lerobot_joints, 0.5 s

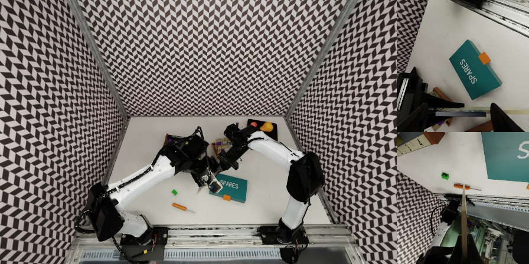R joints 31 105 87 -70 -48 60, 230 -15 170, -37 63 -68, -55 -74 -38, 4. L joints -47 81 71 -48 26 96, 189 0 212, 0 -65 -76, -50 66 -57, 73. Camera -123 71 879, 64 0 -77, -1 -100 0
{"right_j1.pos": 31.4, "right_j2.pos": 104.8, "right_j3.pos": 87.0, "right_j4.pos": -70.4, "right_j5.pos": -47.9, "right_j6.pos": 59.6, "right_grip.pos": 4, "left_j1.pos": -46.5, "left_j2.pos": 80.6, "left_j3.pos": 71.2, "left_j4.pos": -47.9, "left_j5.pos": 25.6, "left_j6.pos": 95.6, "left_grip.pos": 80}

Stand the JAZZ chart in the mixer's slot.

{"right_j1.pos": 31.4, "right_j2.pos": 104.8, "right_j3.pos": 87.0, "right_j4.pos": -70.4, "right_j5.pos": -47.8, "right_j6.pos": 59.6, "right_grip.pos": 0, "left_j1.pos": -46.6, "left_j2.pos": 80.6, "left_j3.pos": 71.1, "left_j4.pos": -47.9, "left_j5.pos": 25.6, "left_j6.pos": 95.5, "left_grip.pos": 34}
